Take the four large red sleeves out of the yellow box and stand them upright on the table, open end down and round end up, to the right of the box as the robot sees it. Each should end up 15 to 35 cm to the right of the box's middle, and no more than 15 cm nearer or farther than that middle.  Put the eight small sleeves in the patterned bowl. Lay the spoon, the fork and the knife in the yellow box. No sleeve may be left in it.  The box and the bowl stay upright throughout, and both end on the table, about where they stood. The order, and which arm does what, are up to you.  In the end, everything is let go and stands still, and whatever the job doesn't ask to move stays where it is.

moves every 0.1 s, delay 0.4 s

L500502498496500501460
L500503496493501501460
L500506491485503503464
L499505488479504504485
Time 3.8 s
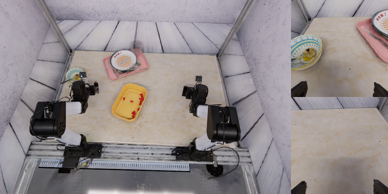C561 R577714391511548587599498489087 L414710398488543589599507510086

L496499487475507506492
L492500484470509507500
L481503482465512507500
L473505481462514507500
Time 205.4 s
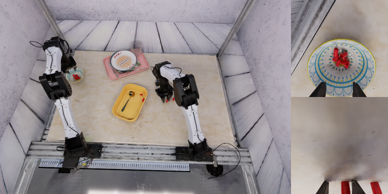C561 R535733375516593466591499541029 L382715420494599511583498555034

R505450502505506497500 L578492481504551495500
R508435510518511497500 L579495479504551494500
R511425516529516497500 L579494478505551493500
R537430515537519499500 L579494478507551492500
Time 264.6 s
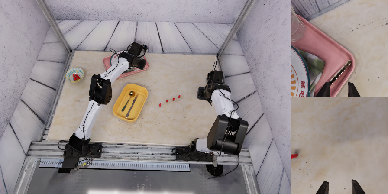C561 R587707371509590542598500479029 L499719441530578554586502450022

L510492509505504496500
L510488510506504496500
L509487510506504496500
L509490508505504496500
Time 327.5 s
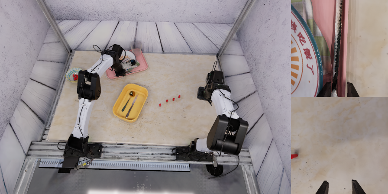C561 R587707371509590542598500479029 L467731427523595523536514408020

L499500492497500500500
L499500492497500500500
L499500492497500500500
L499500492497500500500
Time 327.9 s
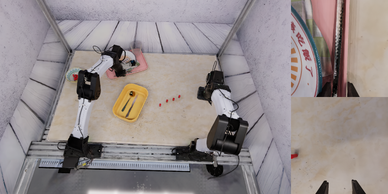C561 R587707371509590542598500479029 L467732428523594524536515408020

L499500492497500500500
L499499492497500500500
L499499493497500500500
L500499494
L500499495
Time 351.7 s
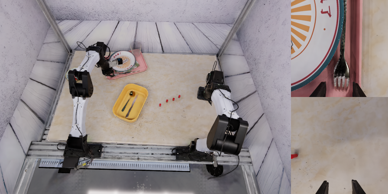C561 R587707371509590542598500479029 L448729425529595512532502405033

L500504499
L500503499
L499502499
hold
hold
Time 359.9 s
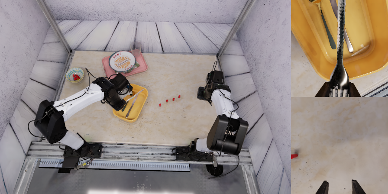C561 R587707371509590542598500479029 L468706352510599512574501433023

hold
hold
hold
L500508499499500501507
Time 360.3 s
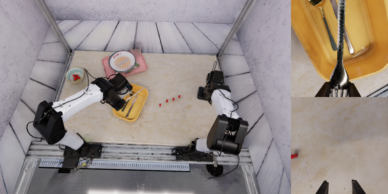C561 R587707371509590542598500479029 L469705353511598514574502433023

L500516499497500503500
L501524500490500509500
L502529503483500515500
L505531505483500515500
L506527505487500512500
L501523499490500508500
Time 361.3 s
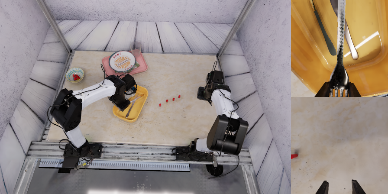C561 R587707371509590542598500479029 L470717355497600501574502433023

L495531494491499508500
L494530493492499508500
L495528493492499507500
L496520495494499505500
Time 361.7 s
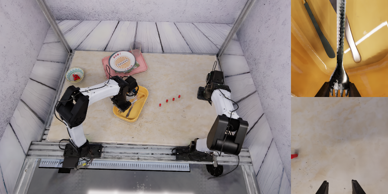C561 R587707371509590542598500479029 L469723354492599494574502432023

L496515495495499504500
L497510495496499503500
L497508495496499503500
L497508495496499503500
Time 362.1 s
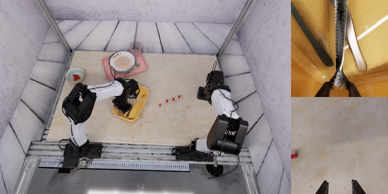C561 R587707371509590542598500479029 L468730353487598489573502432023

L497508495496499503500
L497507496497499503500
L497504496497500502500
L498501497
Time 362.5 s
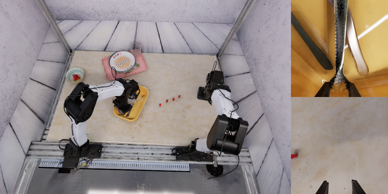C561 R587707371509590542598500479029 L468731353486598488573502432023

L498499497
L498499497
L498499498
L498499498
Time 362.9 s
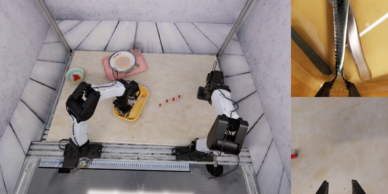C561 R587707371509590542598500479029 L468733353484598486574502432023

L499499498
L499499498
L499499498
hold
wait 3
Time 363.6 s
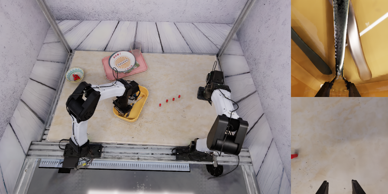C561 R587707371509590542598500479029 L468733353484598486574502432023

hold
hold
L500500500500500500514
L500500500501500500509
hold
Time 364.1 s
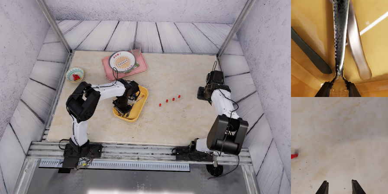C561 R587707371509590542598500479029 L467733352483597485574502432023

L503501503
L503501503
L503501503
L503501503
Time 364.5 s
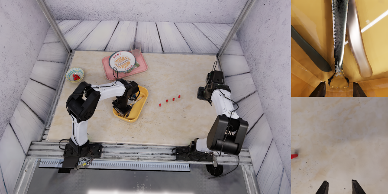C561 R587707371509590542598500479029 L467733351482597484574502432034

L502501503
L501501502
L499491500500499500500
L497481498498500502500
L495465496497500503500
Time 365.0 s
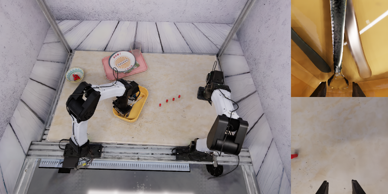C561 R587707371509590542598500479029 L467733352483597484573502432033

L494450495496500503500
L495441497498500502500
L495437497
L498447499501500500500
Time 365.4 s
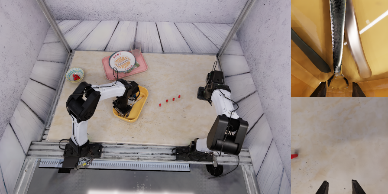C561 R587707371509590542598500479029 L467732351482597484573502432033

L499459501502500499500
L497474499
L496483499
L496487499
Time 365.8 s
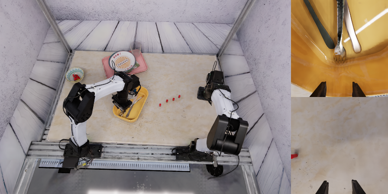C561 R587707371509590542598500479029 L468720353482597484574502432033

L497488499
L498488500
L498488500
L499489501
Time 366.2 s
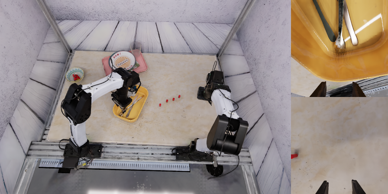C561 R587707371509590542598500479029 L469713353483597484574502432033

L499492501
L499496500
hold
hold
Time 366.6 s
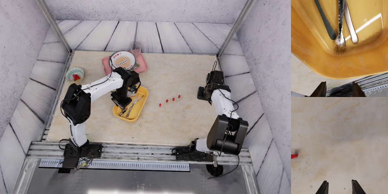C561 R587707371509590542598500479029 L468711353483597485574502432033

hold
hold
hold
hold
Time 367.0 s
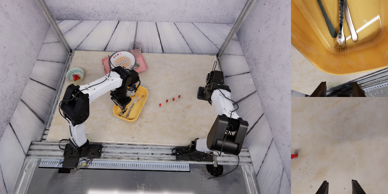C561 R587707371509590542598500479029 L468710353483597485574503432033

hold
hold
hold
hold
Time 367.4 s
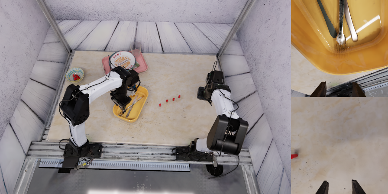C561 R587707371509590542598500479029 L468710353483597485573503432033

hold
hold
hold
hold
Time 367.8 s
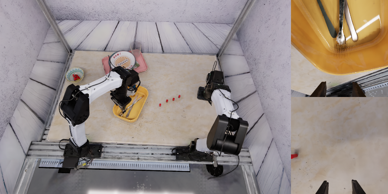C561 R587707371509590542598500479029 L468710353483597485573503432033

done
